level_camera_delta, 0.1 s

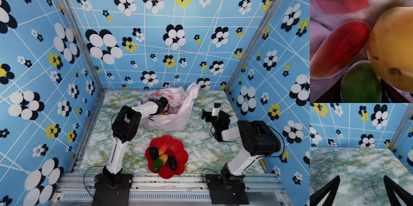R 390 726 558, 2 24 97, 100 -2 -2, 92. L 12 811 510, 2 99 15, 98 2 -21, 62. Camera 842, 0 76 65, 100 0 0

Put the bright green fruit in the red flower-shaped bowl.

R500500500 L500488499500500500493
